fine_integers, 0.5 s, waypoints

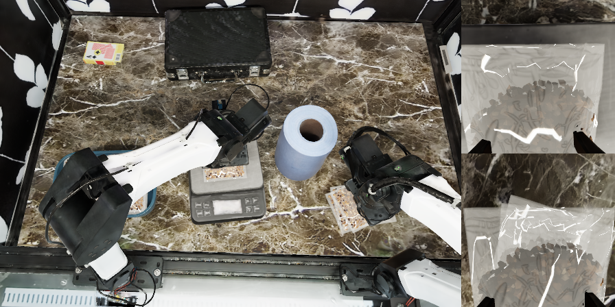R 174 -262 66, 11 -23 -97, -89 -46 1, 59. L 274 75 66, 25 4 -97, 13 -99 -1, 59. Camera -1 53 821, 35 0 -94, 3 -100 1
17365,-26214,6620,25501,-15415,3214,5918,27406,7546,6639,-30853,-2039,-3928,5942

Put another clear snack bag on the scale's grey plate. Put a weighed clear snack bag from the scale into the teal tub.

15547,-27272,15679,25744,-14673,3554,4568,25423,11551,11809,-30838,-1674,-3383,4609
